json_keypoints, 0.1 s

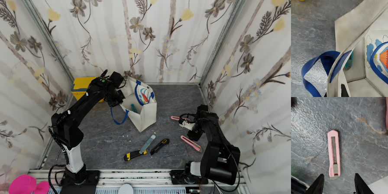R 215 -358 89, 5 -1 -100, 77 -64 4, 49. L 378 103 211, 25 -14 -96, 43 -87 25, 13. Camera -126 -51 892, 63 -1 -78, -1 -100 1
{"right": {"points": [209.9, -356.6, 208.6, 188.8, -335.8, 87.3, 241.9, -379.8, 90.1]}, "left": {"points": [347.5, 120.0, 326.2, 385.0, 88.6, 215.4, 370.9, 116.9, 207.5]}}

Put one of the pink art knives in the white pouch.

{"right": {"points": [204.5, -359.8, 192.7, 177.8, -338.5, 72.6, 231.8, -381.7, 72.8]}, "left": {"points": [347.5, 120.0, 326.2, 382.3, 94.1, 213.8, 373.6, 111.5, 208.9]}}
